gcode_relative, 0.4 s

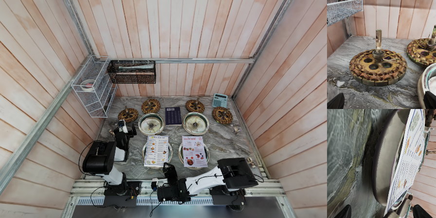R 93 40 60, 78 30 -54, 51 19 84, 71. L 373 324 106, 97 12 -19, 13 -99 4, 90. Camera -138 49 907, 64 1 -77, 0 -100 -2

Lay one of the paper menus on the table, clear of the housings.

T1 G91 G1 X10.0 Y4.1 Z-1.9 A0.0 B0.0 C0.0 S70.3
